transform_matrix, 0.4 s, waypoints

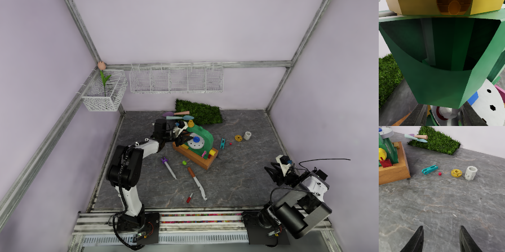R 220 -363 130, 79 45 -42, 50 -87 0, 42. L 408 49 162, 27 -93 -26, -96 -28 -1, 39. Camera -113 59 888, 63 -1 -78, -2 -100 0
right matrix: 0.360 0.501 0.787 0.220 0.213 -0.865 0.454 -0.363 0.908 0.004 -0.418 0.130; gripper: 0.042
left matrix: 0.065 -0.961 0.270 0.408 -0.250 -0.278 -0.927 0.049 0.966 -0.007 -0.258 0.162; gripper: 0.039

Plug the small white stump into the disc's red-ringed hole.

right matrix: 0.358 0.501 0.787 0.219 0.212 -0.865 0.455 -0.363 0.909 0.004 -0.416 0.130; gripper: 0.043
left matrix: 0.052 -0.960 0.275 0.409 -0.246 -0.279 -0.928 0.049 0.968 -0.019 -0.251 0.165; gripper: 0.040
